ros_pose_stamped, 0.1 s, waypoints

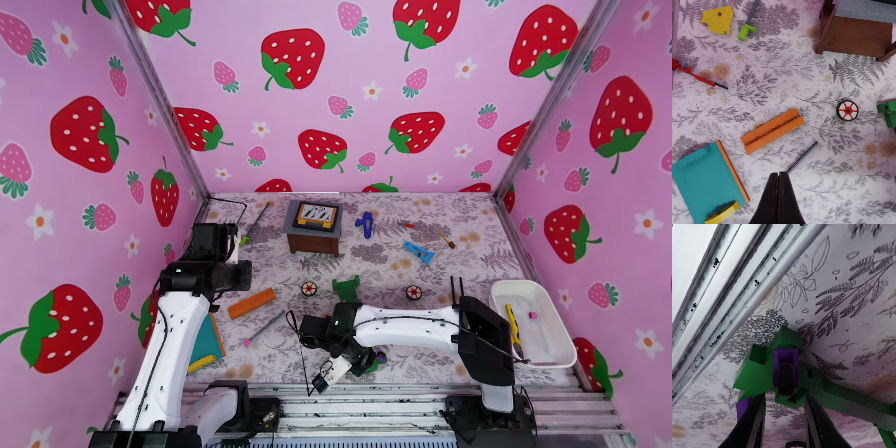R 118 15 64, 11 -14 -98, 75 66 -1, 31. L 264 302 222, 50 0 -86, 0 -100 0, 0. Camera -122 61 885, 64 0 -77, -1 -100 -1
right_pose: {position: {x: 0.1180, y: 0.0152, z: 0.0643}, orientation: {x: 0.411, y: 0.908, z: -0.041, w: 0.078}}
right_gripper: {position: 0.0308}
left_pose: {position: {x: 0.2644, y: 0.3016, z: 0.2219}, orientation: {x: 0.965, y: -0.002, z: 0.261, w: 0.000}}
left_gripper: {position: 0.0000}

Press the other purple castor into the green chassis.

right_pose: {position: {x: 0.1188, y: 0.0141, z: 0.0685}, orientation: {x: 0.413, y: 0.907, z: -0.033, w: 0.079}}
right_gripper: {position: 0.0319}
left_pose: {position: {x: 0.2653, y: 0.3012, z: 0.2228}, orientation: {x: 0.966, y: -0.006, z: 0.259, w: 0.000}}
